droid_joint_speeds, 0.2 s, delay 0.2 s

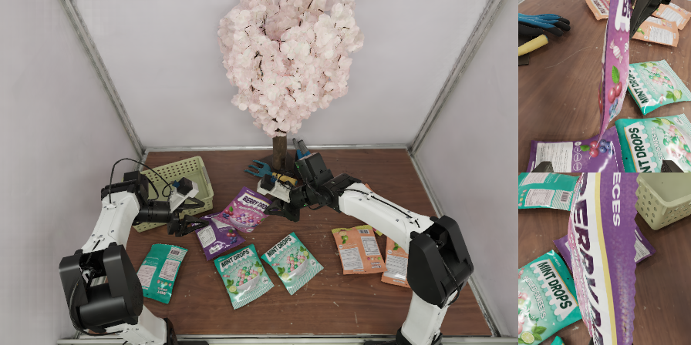R joints 33 106 85 -30 -38 -36, 341 43 178, 7 79 -61, 99 -12 -3, 12. L joints 13 92 72 -68 63 82, 313 227 202, 22 -86 -46, -95 -30 10, 66. Camera -112 52 882, 64 2 -76, 0 -100 -2

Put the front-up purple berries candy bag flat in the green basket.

[-0.01, -0.01, -0.02, 0.02, -0.01, 0.01, 1.00, 0.00, -0.01, -0.01, 0.02, 0.00, -0.02, 0.29]
